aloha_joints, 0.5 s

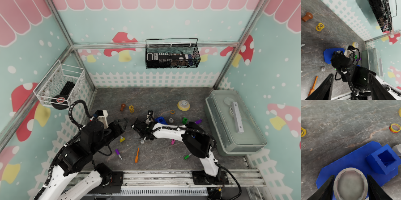R joints 61 121 86 -35 41 60, 323 40 63, 71 -11 -70, -12 -99 3, 54. L joints -37 36 58 -49 -4 -59, 193 182 311, 77 -47 -44, 5 -64 77, 60. Camera -115 47 883, 63 -1 -78, -1 -100 0
[-0.639, 0.624, 1.010, -0.852, -0.064, -1.035, 0.65, 1.057, 2.115, 1.494, -0.615, 0.718, 1.052, 0.58]

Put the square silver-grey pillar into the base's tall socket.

[-0.639, 0.624, 1.010, -0.852, -0.064, -1.035, 0.65, 1.089, 2.059, 1.503, -0.719, 0.736, 1.109, 0.58]
